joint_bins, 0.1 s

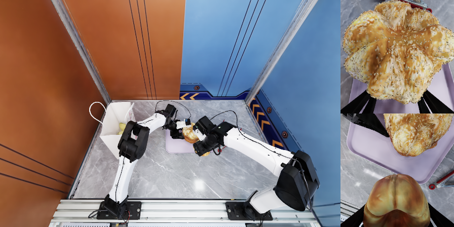R joints 37 93 71 -57 1 8, 269 -111 111, 18 10 -98, 47 -89 -1, 76. L joints -27 134 102 -38 36 55, 414 -14 32, -2 -65 -76, -100 -2 4, 65. Camera -54 60 793, 64 1 -76, 1 -100 0

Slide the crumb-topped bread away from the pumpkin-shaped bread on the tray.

128 128 128 128 128 128 198 124 132 136 125 128 128 177
